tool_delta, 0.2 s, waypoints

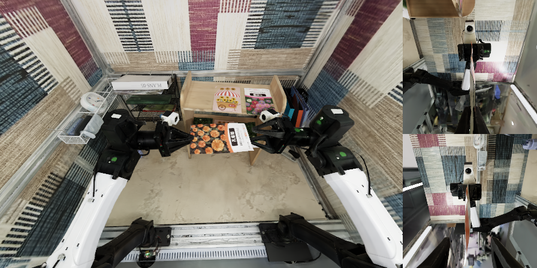R 159 336 264, -100 1 6, 1 100 -4, 49. L -40 332 250, 100 0 3, 0 -100 0, 2. Camera 799, -1 78 63, 100 1 0

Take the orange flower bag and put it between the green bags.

R491497509500493497499 L499498500500499501498
